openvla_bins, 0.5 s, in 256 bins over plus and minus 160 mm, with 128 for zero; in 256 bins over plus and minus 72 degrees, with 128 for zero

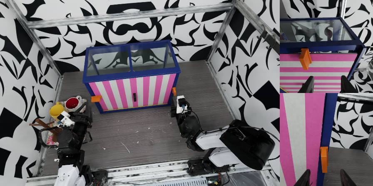R 195 29 813, -11 -85 52, 98 -18 -8, 48. L -251 65 738, 14 -86 49, -2 -50 -87, 40. Camera 889, -3 -56 -83

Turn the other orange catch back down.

124 111 140 129 128 128 128 128 128 128 128 128 128 107
